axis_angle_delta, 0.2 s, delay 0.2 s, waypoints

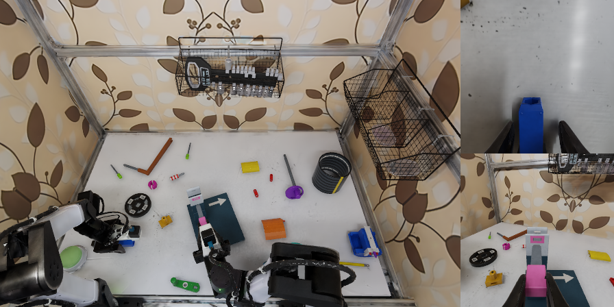R 200 18 175, 93 36 3, 36 -93 1, 19. L 198 310 20, 0 -30 -95, -100 -4 1, 43. Camera -112 -78 901, 63 3 -78, 2 -100 -2

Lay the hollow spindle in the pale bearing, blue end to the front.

right position: 0.0 0.1 -0.1; rotation: 0.99 -0.16 0.00 0.1; gripper: 0.0
left position: 0.5 -0.3 -0.1; rotation: -0.22 -0.88 0.42 1.3; gripper: 0.0
